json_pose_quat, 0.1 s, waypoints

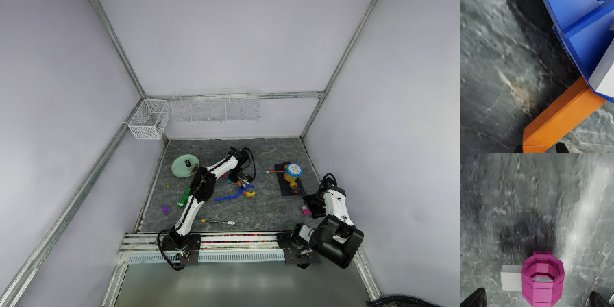R 139 -397 58, 0 -1 -100, -98 -20 0, 70. L 351 9 25, -2 1 -100, -90 43 2, 20. Camera -108 38 889, 62 0 -78, -2 -100 -1
{"right": {"position": [0.139, -0.397, 0.058], "rotation": [0.002, 0.775, -0.632, 0.004], "gripper": 0.070}, "left": {"position": [0.351, 0.009, 0.025], "rotation": [0.005, 0.536, -0.844, -0.010], "gripper": 0.020}}

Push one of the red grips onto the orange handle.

{"right": {"position": [0.145, -0.396, 0.034], "rotation": [0.000, 0.775, -0.632, 0.007], "gripper": 0.072}, "left": {"position": [0.352, 0.009, 0.033], "rotation": [0.006, 0.534, -0.845, -0.009], "gripper": 0.019}}
